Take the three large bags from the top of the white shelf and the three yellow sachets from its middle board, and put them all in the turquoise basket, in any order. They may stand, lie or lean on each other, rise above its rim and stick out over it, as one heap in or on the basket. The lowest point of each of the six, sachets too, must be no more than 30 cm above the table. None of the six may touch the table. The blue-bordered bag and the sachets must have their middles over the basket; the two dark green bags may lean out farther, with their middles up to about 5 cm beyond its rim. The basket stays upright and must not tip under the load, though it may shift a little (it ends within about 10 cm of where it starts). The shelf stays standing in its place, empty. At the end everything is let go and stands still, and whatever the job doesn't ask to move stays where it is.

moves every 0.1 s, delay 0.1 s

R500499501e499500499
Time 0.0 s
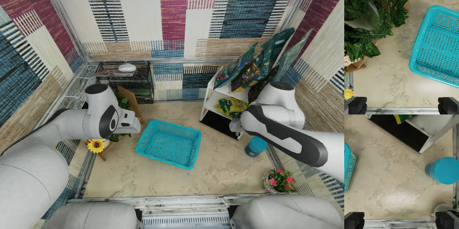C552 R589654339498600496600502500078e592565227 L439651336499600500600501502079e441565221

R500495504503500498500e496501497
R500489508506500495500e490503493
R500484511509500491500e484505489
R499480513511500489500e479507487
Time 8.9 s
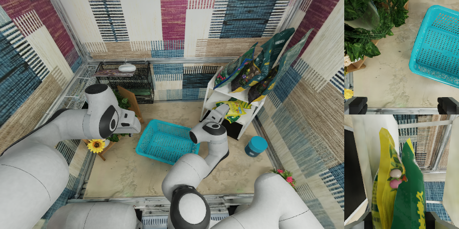C552 R581673388575514564511401509045e511631254 L439651336499600500600501502078e441565221

R500500500500500500495
R500500500500500500505
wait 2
R494496494499501502500 L497486496
R488491489497501503500 L493472492
R484488485496501504500 L491464489
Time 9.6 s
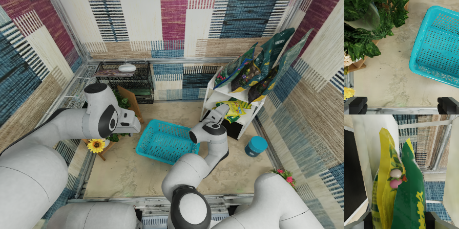C552 R579672387575517563513401511045e512627252 L438646335499600500600501502078e441566219

R482490485496502505500 L491466488
R482495486496502505500 L492470490
R481497488496503505500 L492468490
R480495488497503505500 L491467489
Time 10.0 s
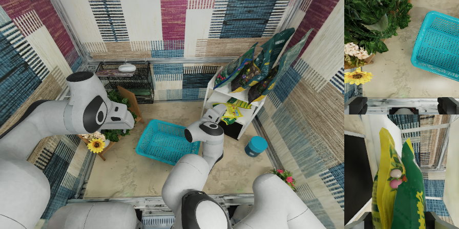C552 R572669381575526560521403516045e516614246 L435632331499600500600501502078e441570211

R480496487497503505500 L491467489
R480496488496502505500 L491469490
R480497488496503505500 L492468490
R479498489497504505500 L492468490500499499500
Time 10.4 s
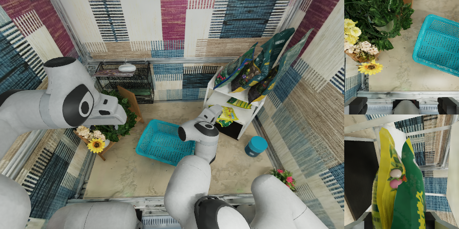C552 R564668376575535556529406520045e521604242 L432619327499600500600501502078e441572207

R478498490497504505500 L492468490
R478499490497504504500 L491468490
R478500490497504504500 L492468490
R478500491498504504500 L492467490
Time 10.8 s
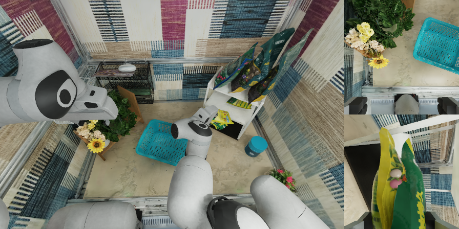C552 R556668372576542550536409521045e525597240 L428606323500600501600500503078e441574206

R477502491498505504500 L492467489
R478503491498505503500 L492467490
R477503492498505503500 L491468490
R477504492499505503500 L491468491
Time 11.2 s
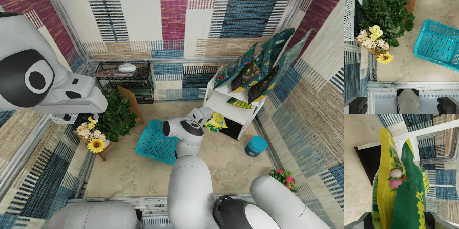C552 R547668369577547544542412521045e527595240 L425592318500600501600500503078e441573206

R477504492499506503500 L491468491
R477505493499505503500 L492468492
R477505494499505503500 L492467491
R477505493499506503500 L491467491
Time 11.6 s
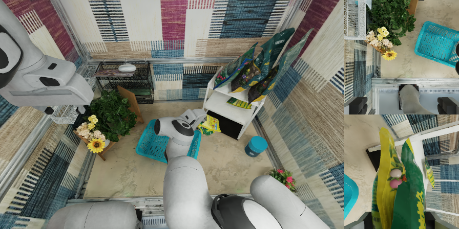C552 R538670365577551538547414519045e527594241 L422579315500600501600500503078e441572208

R477505493498506502500 L491468491
R472505492498506503500 L495482495
R469506491498508504500 L499495500
R465507489498508504500 L500503502
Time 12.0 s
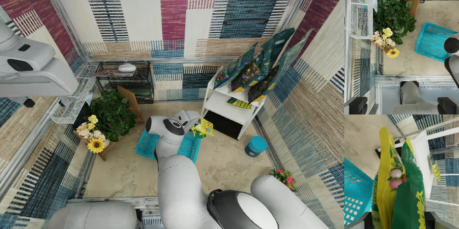C552 R528672362578555529553417516045e525595244 L420571312500600500600500503078e441571210

R465507489498508503500
R466507490499508503500
R467507490498509504500
R479504494499505502500
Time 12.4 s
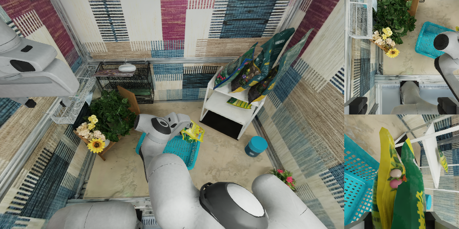C552 R515674358578560519559420511045e523597247 L420571312500600500600500503078e441571210

R482504495499504502500
R482505493499504502500
R477505492498505502500
R485502496499503501500
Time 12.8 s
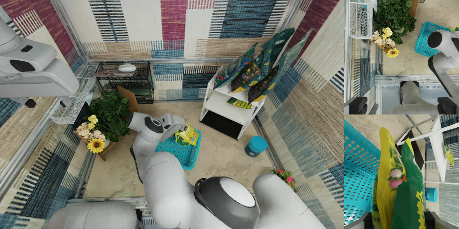C552 R507676355577563514562422508045e522598250 L420571312500600500600500503078e441571210

R490503497499502501500
R490504496499502501500
R487503495499503501500
R489503496
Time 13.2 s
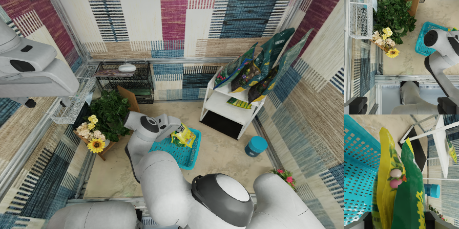C552 R503676354576564510564423507045e521600252 L420571312500600500600500503078e441571210

R492502498500502501500
R492503496
R491502496499502501500
R491503496
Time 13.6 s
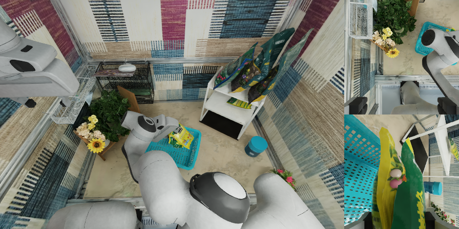C552 R501677353575565509565424505045e520601253 L420571312500600500600500503078e441571210

R494502498
R497502499
R499501498
R499501498
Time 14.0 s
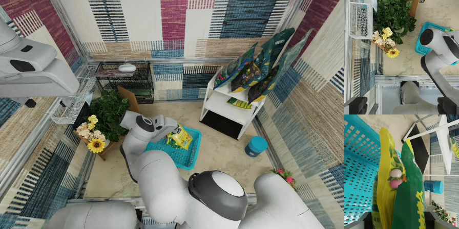C552 R500677353575565508565424505045e520601254 L420571312500600500600500503078e441571210

R499501498
R499501498
R499501499
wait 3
R499514500500502501500
R500529500499503502500
R500539501499503501500
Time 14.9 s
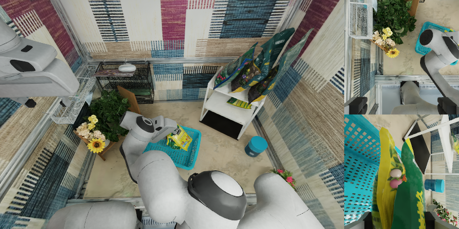C552 R499682352575566505566425504045e519603255 L420571312500600500600500503078e441571210

R500538502500503501500
R499533500500503502500
R499533500499502502500
R500532501
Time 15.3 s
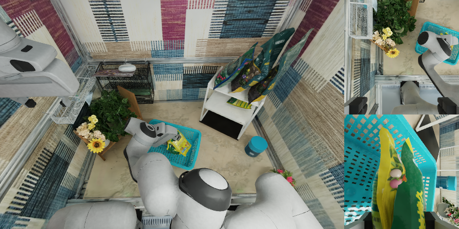C552 R500697352574568502568426502045e516610258 L420571312500600500600500503078e441571210

R499531502
R499516501501500501518
R500504500501500501518
R500498500500500501513
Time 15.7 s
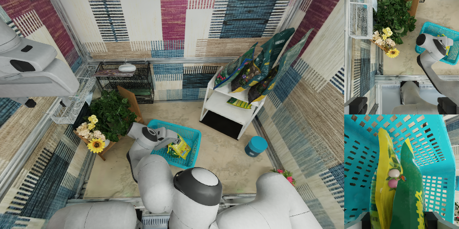C552 R499705353573568502568427502065e514614259 L420571312500600500600500503078e441571210

hold
hold
hold
hold
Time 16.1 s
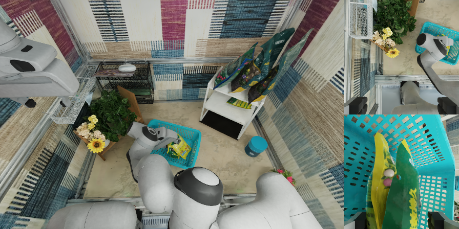C552 R500705352573568502568427502061e515613259 L420571312500600500600500503078e441571210

hold
R492489500
R483478500
R479463499
R483458499
R492453500500501500510
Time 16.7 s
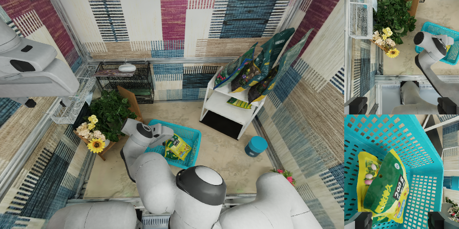C552 R493692352573568502568427502061e516609259 L420571312500600500600500503078e441571210

R497449500500500500510
R500445499499500500513
R500445498499500500507
R500469499500500500506
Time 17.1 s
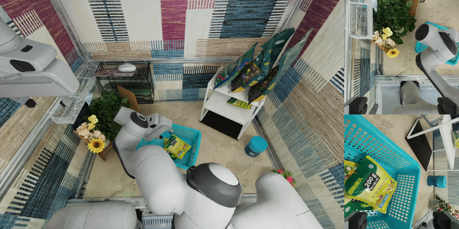C552 R493670352573568502568427502077e519602259 L420571312500600500600500503078e441571210

R499492500
R500507500
R499505500
hold
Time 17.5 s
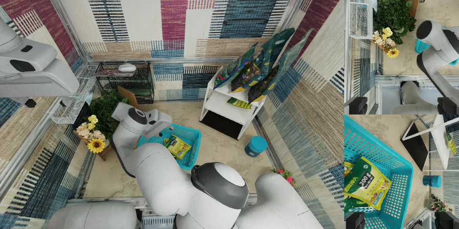C552 R493668352574568502568426502077e521600258 L420571312500600500600500503078e441571210

hold
hold
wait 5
R513499505507502500500
R527498511514503499500
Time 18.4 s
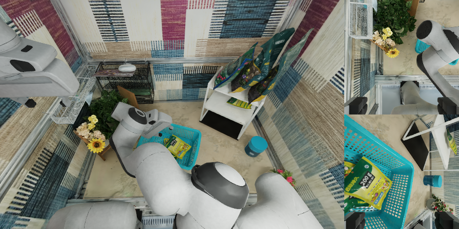C552 R493668353573568503568427498077e521599256 L420571312500600500600500503078e441571210

R536498513517502499500
R534499510517502500500
R532498510516503500500
R534497512516503500500
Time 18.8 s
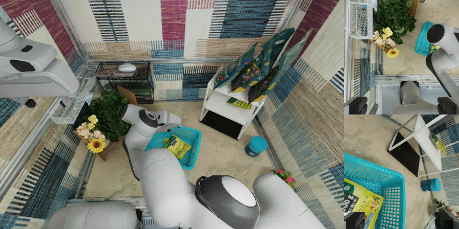C552 R507667358574565516567429477077e522598249 L420571312500600500600500503078e441571210

R534498512517502499500
R533498511517502499500
R533498509517502499500
R534498512517502500500
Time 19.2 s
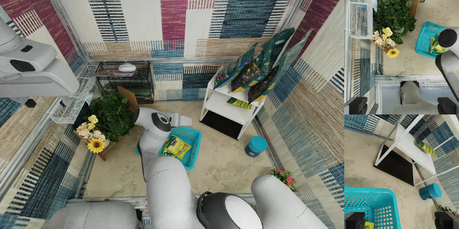C552 R520666364576559527565437457077e522601242 L420571312500600500600500503078e441571210

R534497512517502500500
R534498511516503499500
R532497511516503499500
R532498511516503499500
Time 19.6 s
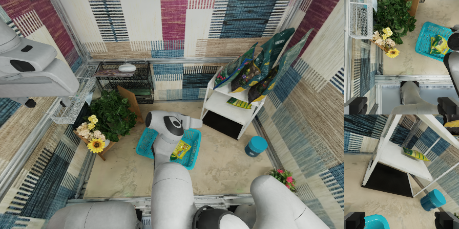C552 R534665369578551537562449440077e520607237 L420571312500600500600500503078e441571210

R533498510516502500500
R533498510516502500500
R533497509516502499500
R533497509515502499500
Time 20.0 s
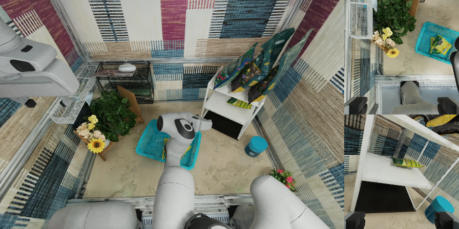C552 R548664374580541544559464427077e517616236 L420571312500600500600500503078e441571210

R533498509514502499500
R533500509513502500500
R531500507512502500500
R525500505509501500500
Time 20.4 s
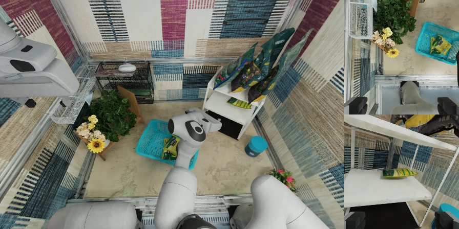C552 R561664378582532548555479419077e514625237 L420571312500600500600500503078e441571210

R520499503507501500500
R511500501504500500500
R509500501503500499500
R509500501504500500500
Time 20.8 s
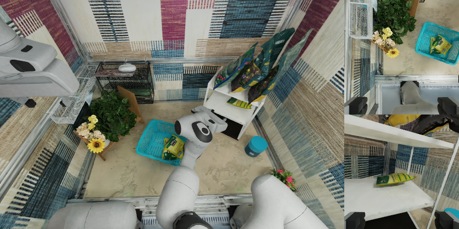C552 R567664378582528549554485418077e513629238 L420571312500600500600500503078e441571210

R511499502504500500500
R510500502503500500500
R508500501e500497503
R507500500502500500500e500496503
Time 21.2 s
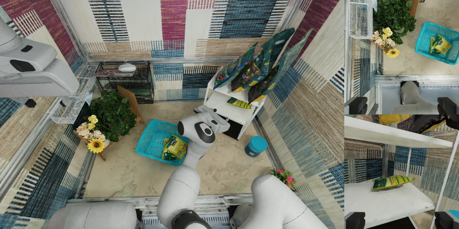C552 R571664379583526550554489416077e513631240 L420571312500600500600500503078e441571210

R508500501503500500500
R508500501
R504500501
hold
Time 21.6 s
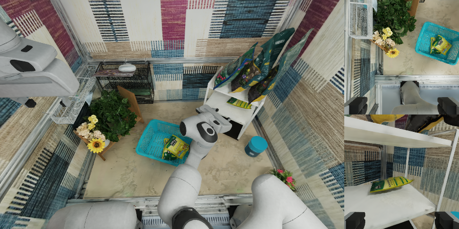C552 R573664380583525550553491416077e512631241 L420571312500600500600500503078e441571210

hold
hold
hold
hold
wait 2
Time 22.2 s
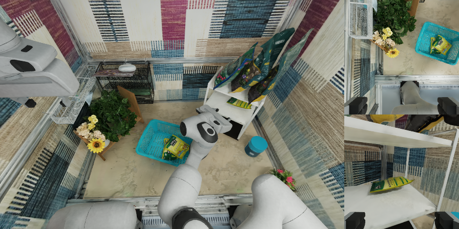C552 R573664380583525550554491416077e512631243 L420571312500600500600500503078e441571210

R510501509501500499500
R520502518
R528504526501500498500
R526505527
R522504524500500498500
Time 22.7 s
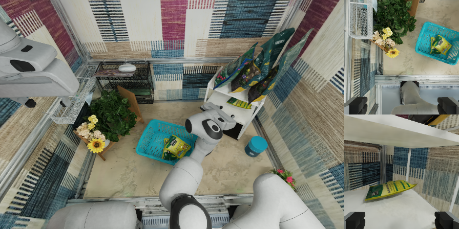C552 R583665388583522550553491416077e511633252 L420571312500600500600500503078e441571210

R522504522500500498500
R524504523500500498500
R526504524500499498500e502501537
R526503522e504498536
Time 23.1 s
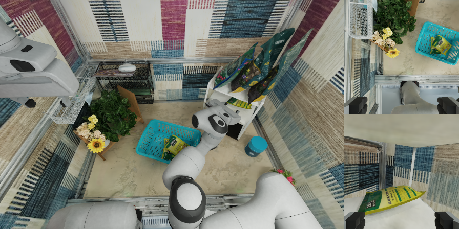C552 R592666396584520551553489416077e511635265 L420571312500600500600500503078e441571210

R526502520
R526502519
R527502520
R528502520500500501500
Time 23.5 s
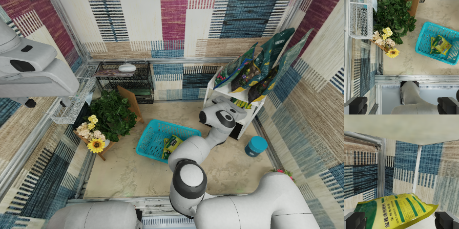C552 R604666404584520551553490416077e513635279 L420571312500600500600500503078e441571210

R528502520
R528502519
R527502518
R516501512
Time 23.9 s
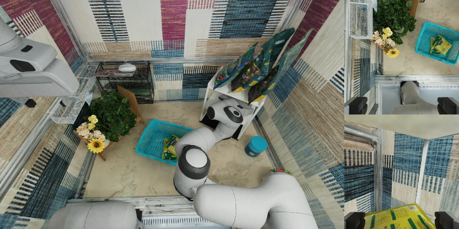C552 R615667411584520551553490416077e517635291 L420571312500600500600500503078e441571210

R513501510500500501500
R512502508
R517502510
R514502511
